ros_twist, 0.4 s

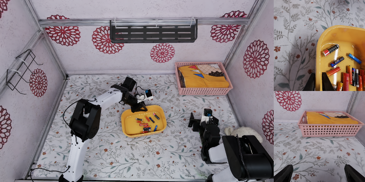R 354 -318 101, 97 -9 -23, -8 -100 4, 88. L 419 -17 67, 0 -68 -73, -98 -15 15, 11. Camera -105 1 882, 63 3 -78, 2 -100 -3

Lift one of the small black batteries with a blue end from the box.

right_twist: {linear: {x: 0.000, y: 0.000, z: 0.000}, angular: {x: 0.00, y: 0.00, z: 0.00}}
right_gripper: {position: 0.088}
left_twist: {linear: {x: 0.010, y: -0.001, z: 0.100}, angular: {x: 0.07, y: 0.10, z: 0.12}}
left_gripper: {position: 0.030}
